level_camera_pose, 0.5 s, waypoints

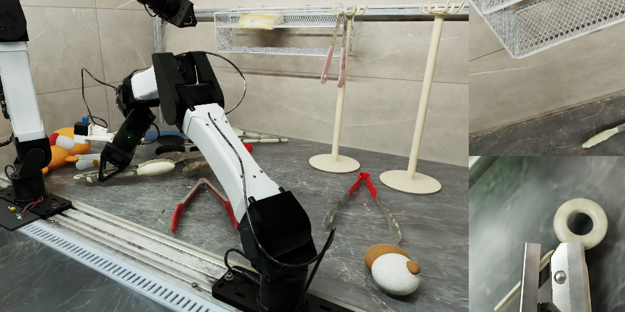R -320 345 814, -58 81 -10, -16 2 99, 34. L -120 -10 1042, 44 38 81, 75 34 -57, 16. Camera 372, 0 34 94, 100 0 0
R420586453442581490484502599034 L470498511544538581575534443016

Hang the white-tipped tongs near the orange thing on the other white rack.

R442551462442576530531487594000 L470498511544538581575534443015
